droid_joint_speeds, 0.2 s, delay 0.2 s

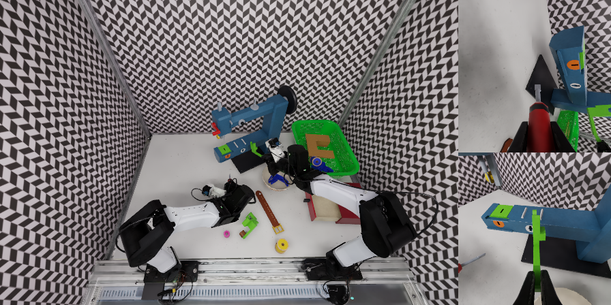R joints 25 88 52 12 -13 -5, 406 -79 192, 71 56 -42, 62 -79 -1, 9. L joints -56 89 44 0 -48 -112, 307 74 130, 88 2 -48, 47 -22 85, 21. Camera -120 72 884, 63 1 -78, -1 -100 -2

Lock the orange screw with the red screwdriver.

[0.00, 0.00, 0.00, 0.00, 0.00, 0.00, 1.00, -0.12, 0.71, 0.15, 1.45, -0.62, 0.50, 1.00]
